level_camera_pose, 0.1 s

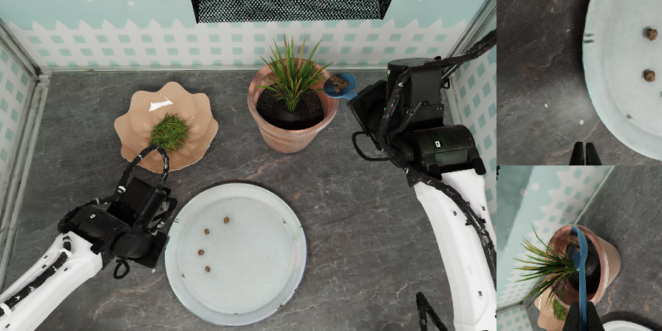R 201 610 389, -12 69 72, 56 64 -52, 4. L -210 818 177, 5 99 12, 93 0 -38, 0. Camera 916, -1 91 40, 100 1 0
R550653347488569572556564448004 L448704294505599512593500462000

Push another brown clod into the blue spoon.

R549654347490568573560562450000
